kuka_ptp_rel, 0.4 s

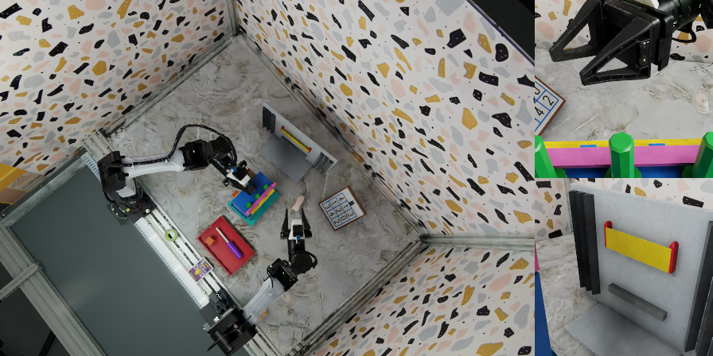R joints 1 91 47 35 -50 -6, 415 -167 235, 62 78 -9, 78 -62 0, 47. L joints -26 99 75 -2 55 19, 351 -16 265, 11 -96 -25, -99 -13 5, 22. Camera 289 -169 1508, 10 12 -99, 76 -65 0

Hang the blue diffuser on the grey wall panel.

R: GRIP(47.9)
L: PTP_REL {A1 0.01, A2 0.51, A3 5.72, A4 -5.39, A5 -0.25, A6 -0.14}
L: GRIP(0.0)
